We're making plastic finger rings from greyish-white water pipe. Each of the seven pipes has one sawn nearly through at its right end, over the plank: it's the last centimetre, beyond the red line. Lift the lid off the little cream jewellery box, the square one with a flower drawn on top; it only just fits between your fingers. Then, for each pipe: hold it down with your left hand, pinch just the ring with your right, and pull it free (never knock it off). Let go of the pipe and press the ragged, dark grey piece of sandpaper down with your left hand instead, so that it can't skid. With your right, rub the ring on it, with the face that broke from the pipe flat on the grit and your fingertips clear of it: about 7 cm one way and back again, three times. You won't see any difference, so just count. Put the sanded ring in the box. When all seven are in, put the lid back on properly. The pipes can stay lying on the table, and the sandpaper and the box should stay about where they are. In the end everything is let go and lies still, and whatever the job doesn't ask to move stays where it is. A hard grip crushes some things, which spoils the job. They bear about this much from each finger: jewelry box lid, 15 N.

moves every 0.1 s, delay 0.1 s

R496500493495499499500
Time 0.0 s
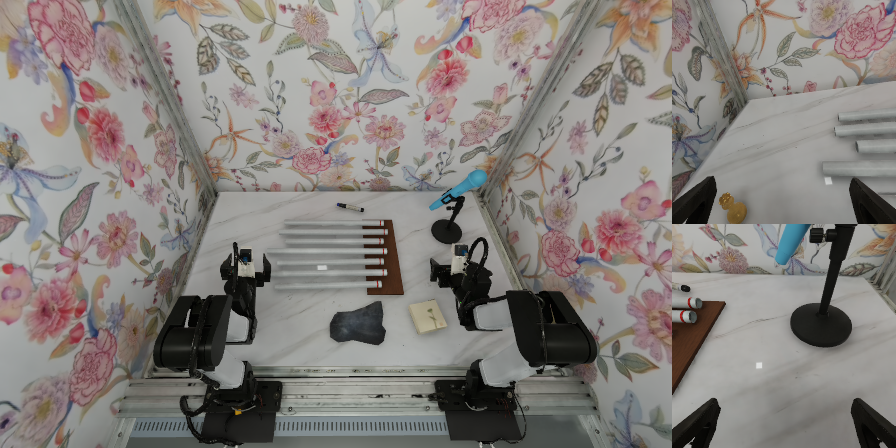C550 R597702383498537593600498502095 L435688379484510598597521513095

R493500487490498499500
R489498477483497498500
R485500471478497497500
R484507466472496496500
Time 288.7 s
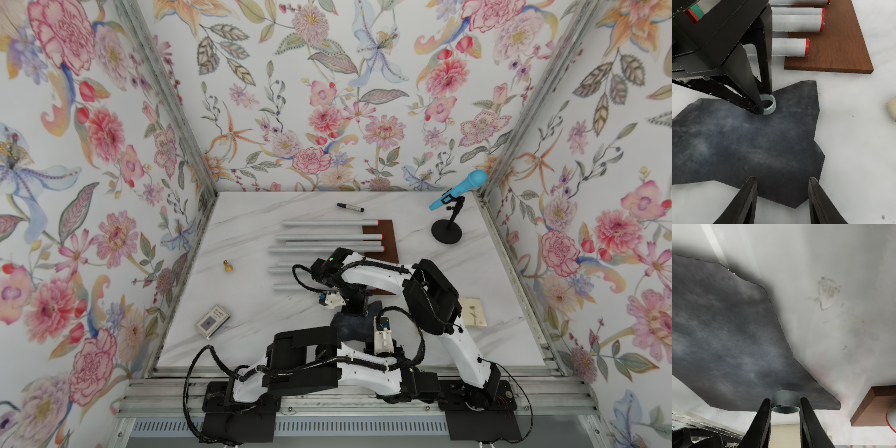C550 R527715343536593492520500598020 L533710324494558582600501507037

R497504502
R498503501
R499503501
R500502500
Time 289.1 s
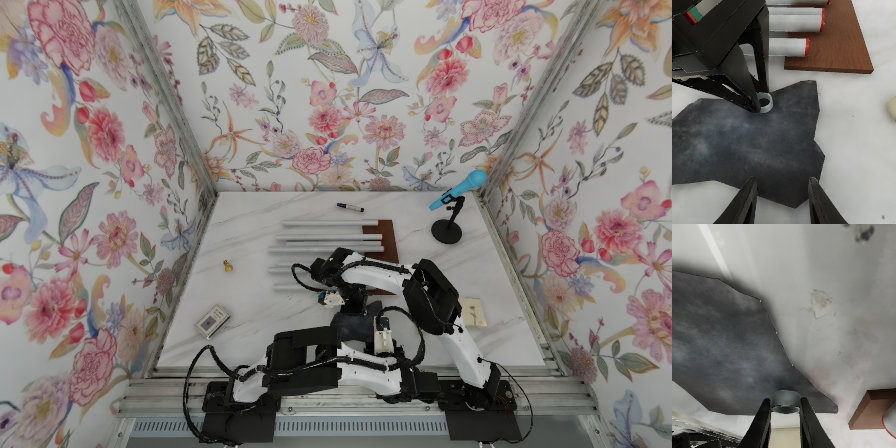C550 R526716344534594493520500598020 L533710324494558582600501507037

R501502500
R501502500
R501502500
R501502499
R501502499
R501502499
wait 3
R500502500 L500508501
R500504500 L500515502
R500506500 L499520502
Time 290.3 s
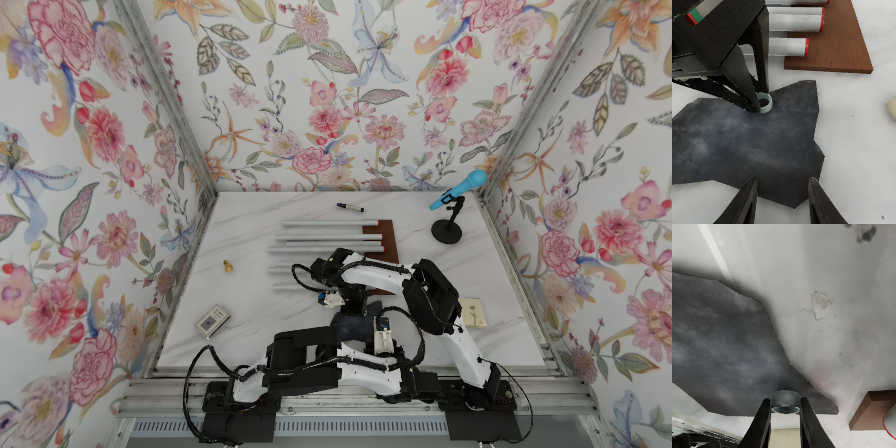C550 R526716344534594493520500598020 L533710324494558582600501507037

R500507500 L499521501
R500507500 L501518501
R500506500 L502517500
R494506493501497500490 L502513500
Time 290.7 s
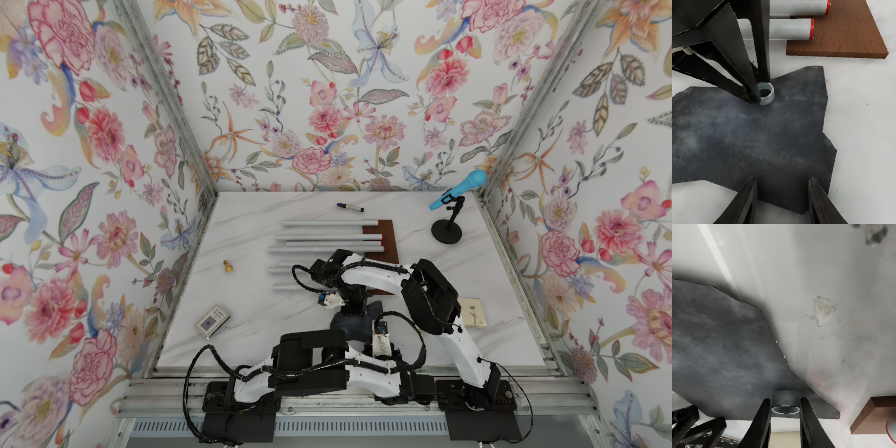C550 R526717344535594493520500598020 L532716324493557582600502507037

R489506485501494500490 L502512500
R483506476500491500490 L501512500
R477506468499489501490 L501512500
R473506459497489502490 L501512500
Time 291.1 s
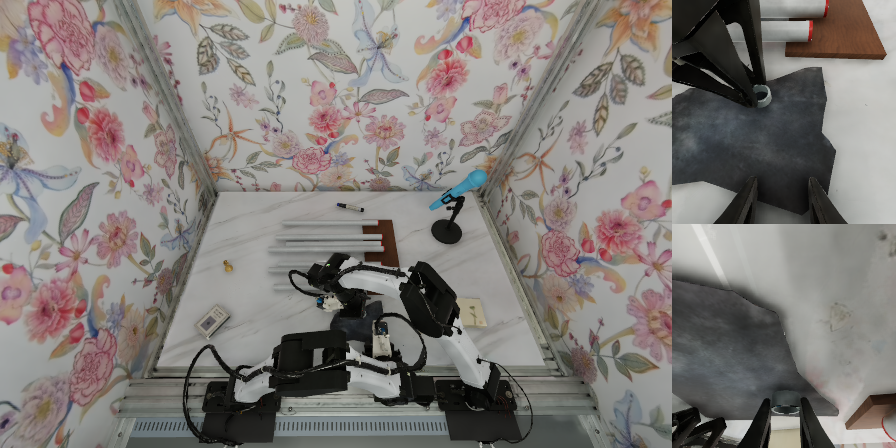C550 R525717342537593499513496599020 L532716324494556583600502506037

R473505457496489503490 L500512500
R476505458496490503490 L500511499
R478505459496490503490 L500511499497499500500
R490505483496499503490 L500511499497499500500
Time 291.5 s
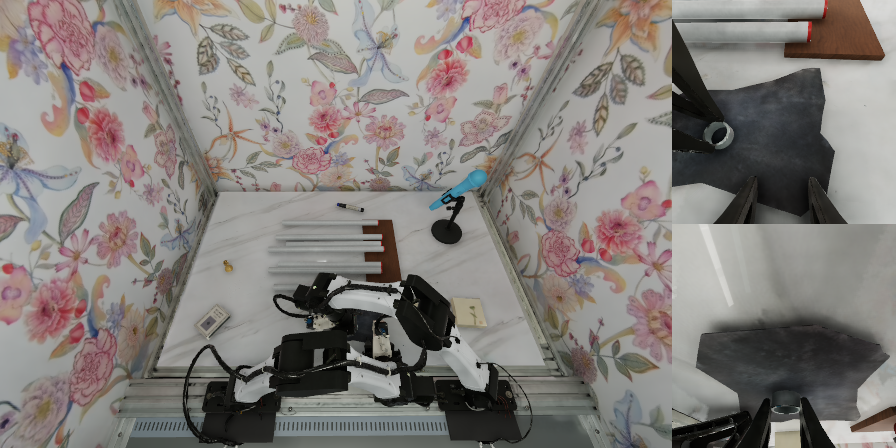C550 R519717333538592504500495600020 L532717324494555583600502506037

R501505505495507503490 L500511499497499500500
R504505511495510504490 L500511499497499500500
R509505519496512503490 L499511499496498500500
R514505529499512501490 L499511499496498500500
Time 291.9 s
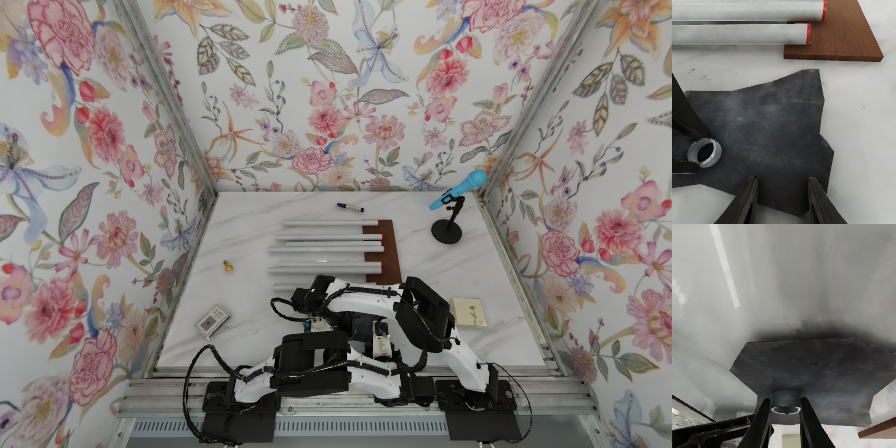C550 R517717329536593500501500600020 L532716324494554584600502506037

R520505537501513500490 L499511499496498500500
R525505543503514499490 L500511499496499500500
R526505541503513499490 L500510498496499499500
R526505539504512498490 L500510498496499499500
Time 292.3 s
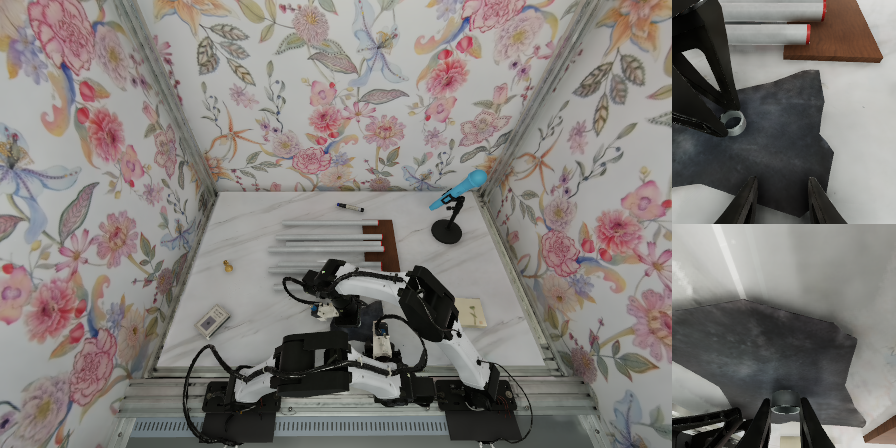C550 R522717337533594492515504599020 L532717324494554584600501506037

R513505520504503497490 L499510498495499500500
R500506501505495496490 L499510498495499500500
R493505492505492496490 L499510498495499500500
R488505484504490497490 L499510498495499500500
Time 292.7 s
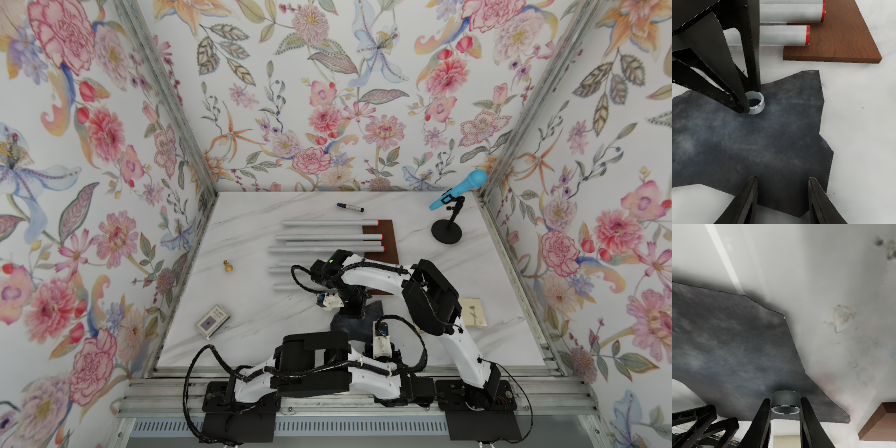C550 R525717342533594492519502598020 L532716324494554584600501506037

R483505477501490499490 L499510498495499500500
R480505470500489500490 L499510498495498500500
R478505464498488501490 L499511498495498500500
R479505461497489501490 L499511498495499500500
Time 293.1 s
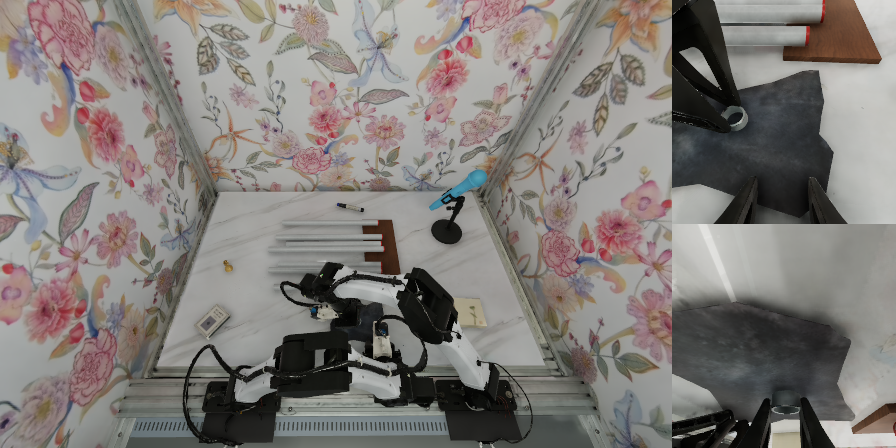C550 R521717336536593501506497600020 L533716325494553584600501506037

R479506460497489502490 L499511498495499500500
R492505483496498502490 L499511498495499500500
R503505507496507502490 L499511498495499500500
R506505512495509502490 L498510498495499501500
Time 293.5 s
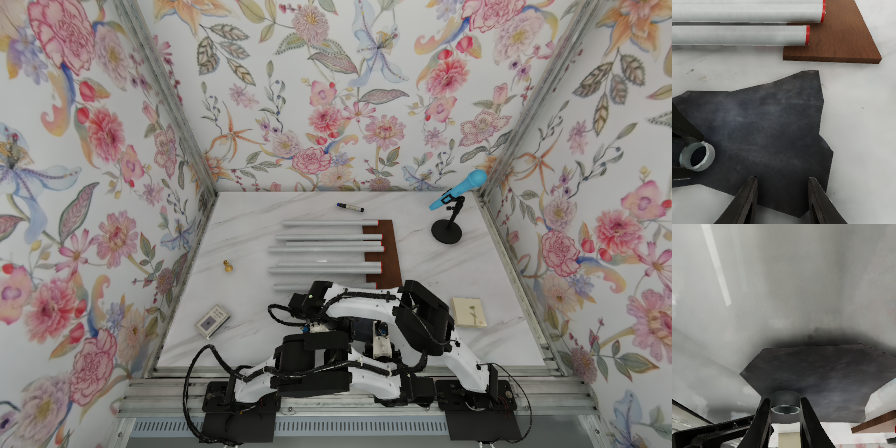C550 R516717329537593506496496600020 L533717325494553584600501506037

R511505522497512502490 L498510498495499501500
R516505529499512500490 L498510498495499500500
R521505537501513499490 L498511498495499500500
R526505542503513498490 L498511498495499500500
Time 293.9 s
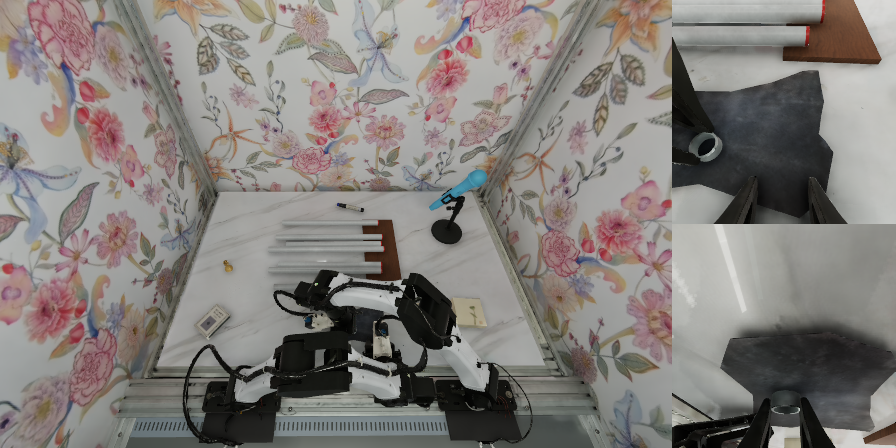C550 R518717332533594495507503600020 L533716325494553584600501506037

R529506543503513497490 L498511498495499500500
R530506539503512496490 L498510498495499501500
R515505517503503496490 L498510498495499501500
R499505496503494496490 L498510498495499501500
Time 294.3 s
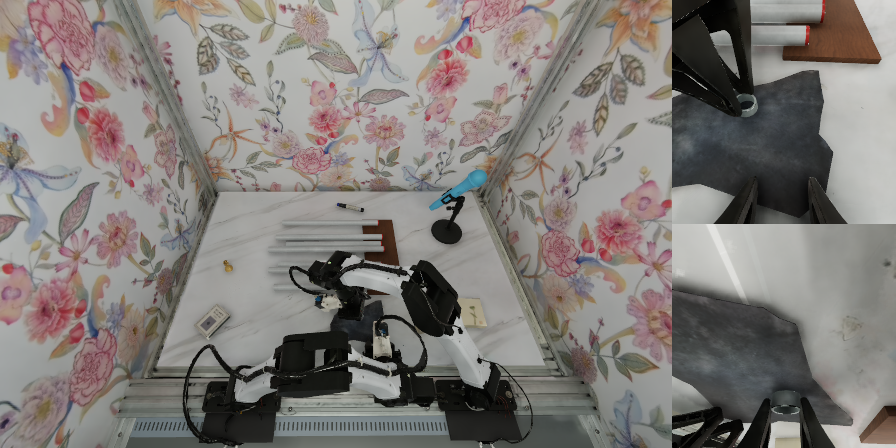C550 R524717342531595490521503598020 L533717325494553584600501506037

R494505488503491496490 L498510498495499501500
R489505481502490497490 L498510498495499501500
R485505474500490498490 L498511498495498501500
R481505467499489499490 L498510498495498501500
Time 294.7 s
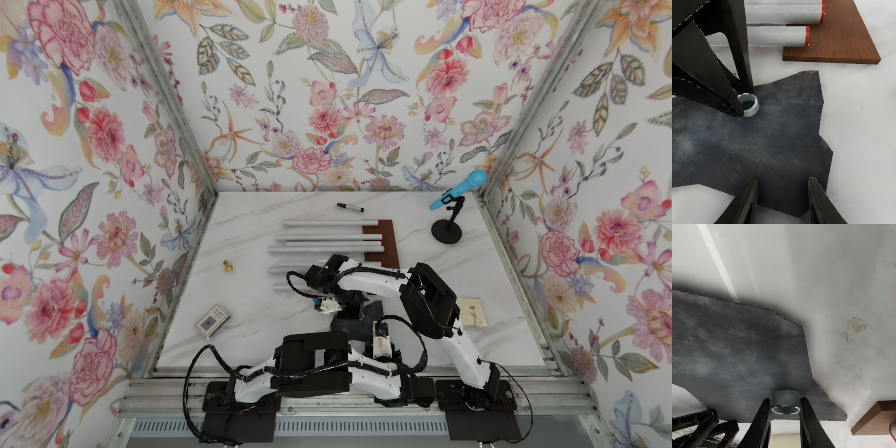C550 R523717341535594497514498599020 L533716325494553585600501506037

R479505462498488500490 L498510498495499500500
R480505461497489501490 L499511498495499500500
R481505461497489501490 L499511498495499500500
R493505484496498501490 L498511498495499501500
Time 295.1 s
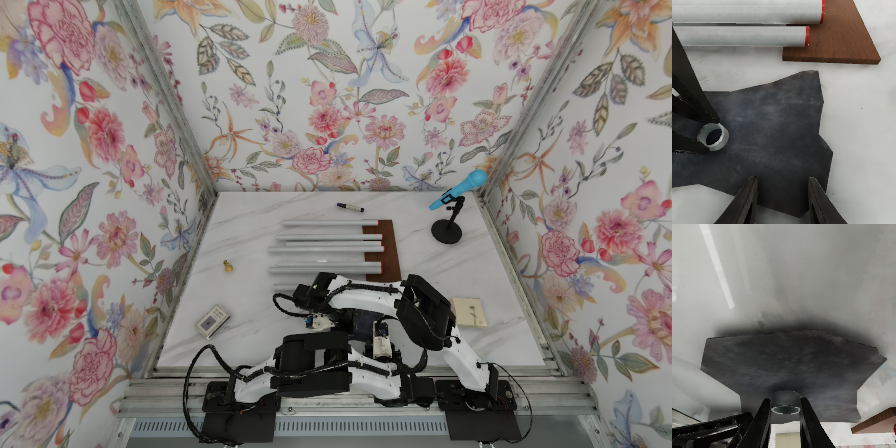C550 R518717332537593505499495600020 L533716325494553585600501506037

R503506504495507502490 L498511498494498501500
R506506511495509502490 L498511498494499501500
R511505520496511502490 L498511498494499500500
R517505529499512500490 L499511498495499500500
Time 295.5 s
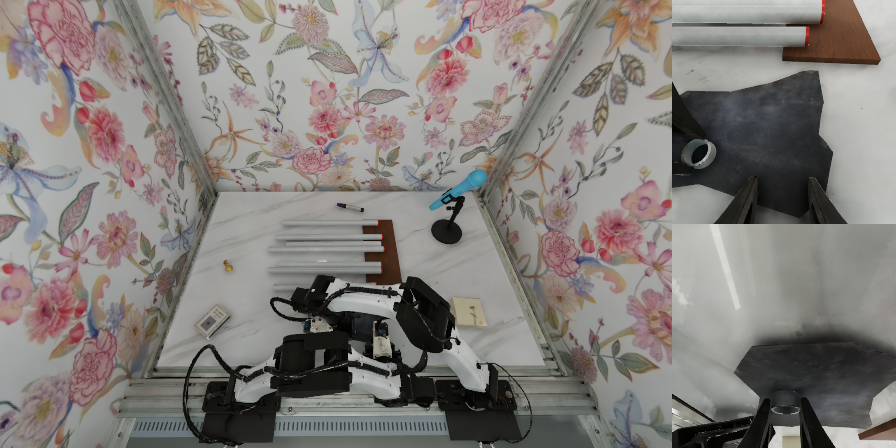C550 R517717329535594500501500600020 L533716325494553585600501506037

R522505537501513499490 L498511498495499501500
R528506544503514498490 L498511498494499501500
R531506544504513496490 L498511498494498501500
R532506542504512495490 L498511498494499501500
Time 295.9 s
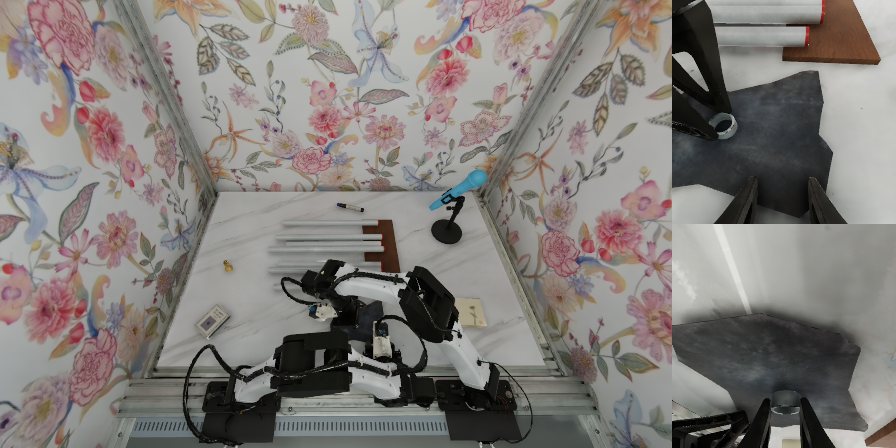C550 R520717336531595492513504599020 L533716325495553585600501506037

R526498531504507495490 L498500499495499501500
R520491522504504495490 L498491500495499500500
R518480515504505497490 L499481500495499500500
R519470511504509500490 L499471500495499500500
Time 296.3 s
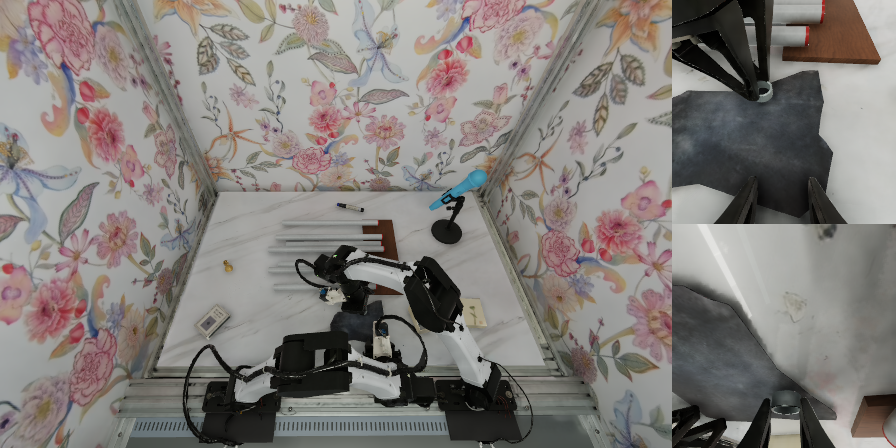C550 R527717346532594491524501597020 L533716325494554584600501506037

R524465510506515504490 L499467495496501500500
R530460511509520507490 L500463491498503500500
R533461508510524508490 L502461486500507500500
R528467507511525510490 L503462483502509499500
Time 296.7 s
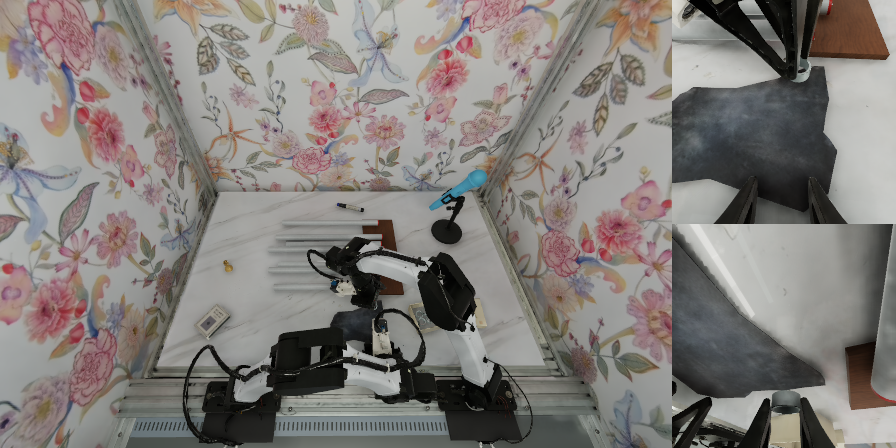C550 R536710348530595490537498593020 L532715324493559580600502507037

R525474505512525511490 L501464481503511499500
R524478504511526511490 L497468482503511499500
R522478504512527512490 L494470486503511499500
R520477505512527513490 L494470488503511497500
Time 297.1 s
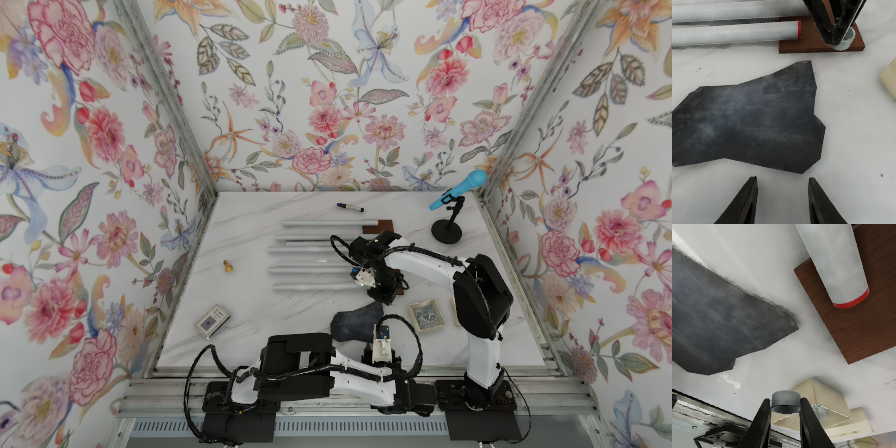C550 R547704348522597492558493581020 L531711318500560580600504497037

R521478501513527513490 L493469490503512497500
R521479498513527513490 L492469492503512496500
R524483495512527512490 L490469494503512496500
R525487494512527512490 L489470495503512495500
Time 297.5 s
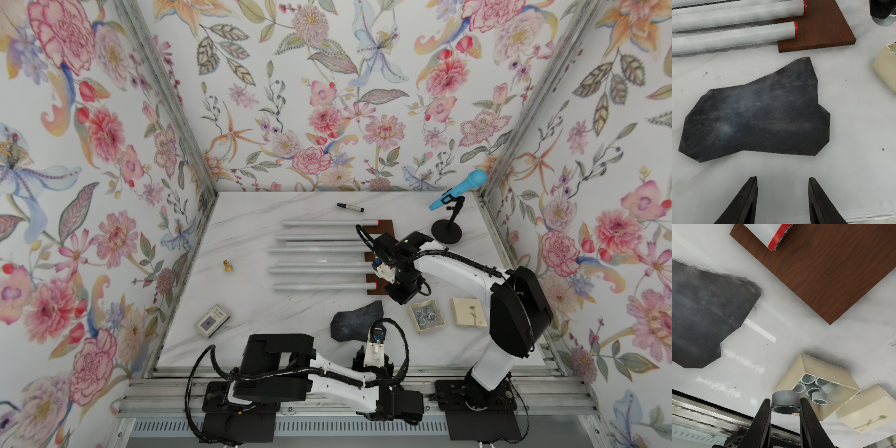C550 R557699345512599497577492563020 L527708315508560579599505487037

R515491498510520510490 L495473497503509496500
R512496498509517509490 L497474497503508495500
R509499500509515509490 L498476498503507496500
R512501498508515508490 L493478498503507497500
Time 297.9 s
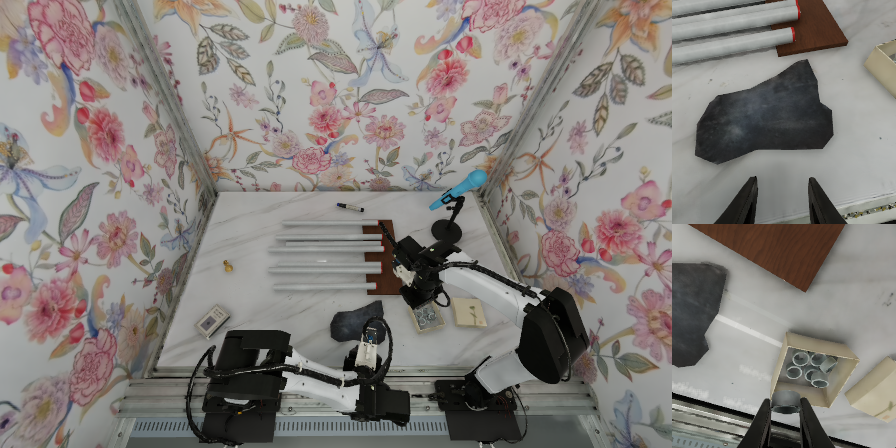C550 R565699341506600502589494546020 L523705314515561578598504479037

R510498500508513508490 L496477499503506496500
R505497503508511507490 L498478499503505495500
R503498505508509507490 L499479499503504496500
R502498504507508506490 L499479499503504496500
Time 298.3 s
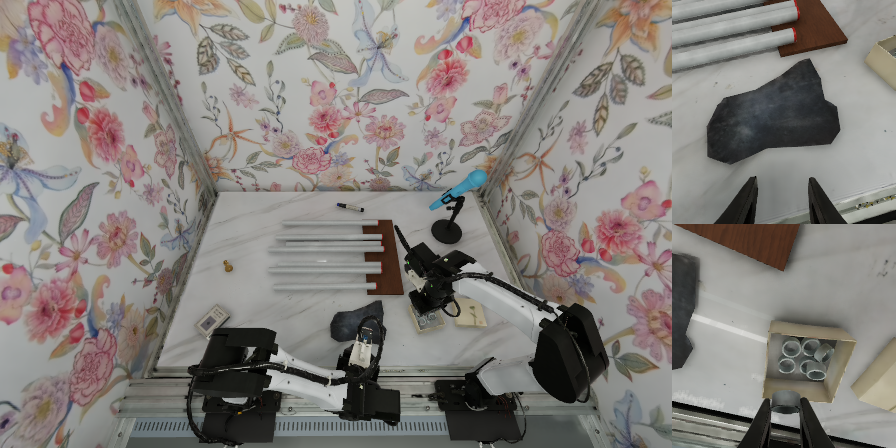C550 R570701338503600504593495535020 L520704314518561577597505474037

R503497505507507506490 L499479499503504496500
R502496505507507506490 L498480499503503496500
R502497505507506506490 L499480499503503495500
R501497505506506505490 L499481499503503496500
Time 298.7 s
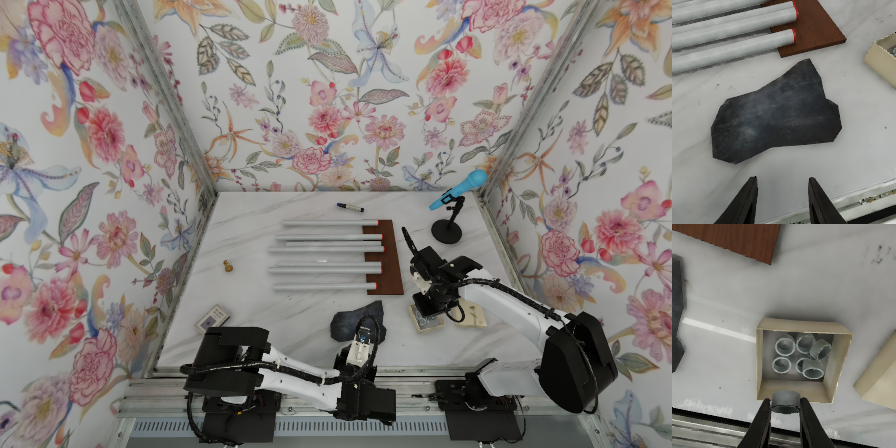C550 R572702337502600506595497530020 L519703314519561577596505472037

R499495506506504505490 L500481500503502496500
R497494507506503504490 L502481500503502495500
R497493507505503504490 L502482500503501495500
R497493507505503504490 L502482500503501495500
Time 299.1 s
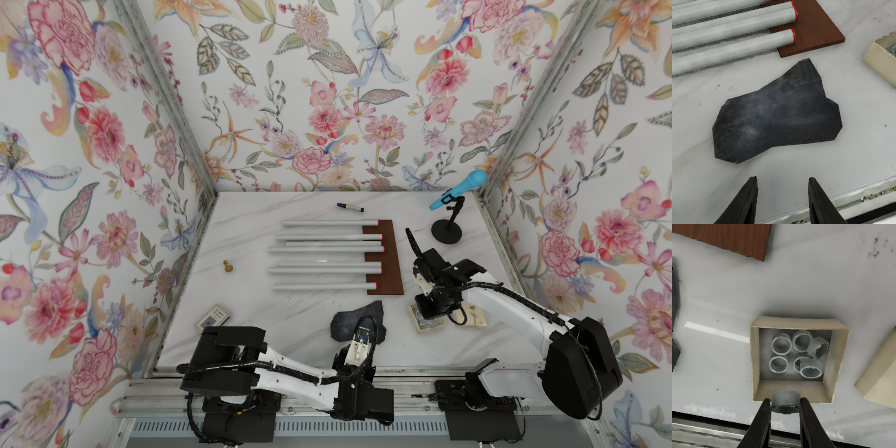C550 R573703337501600507596497528020 L518703313520561577596505471037

R497493507505502504490 L502481500503501495500
R497493507505502503490 L501483500503501496500
R497494506504502503490 L500489501503500498500
R498497504502501502490 L499494503503500500500
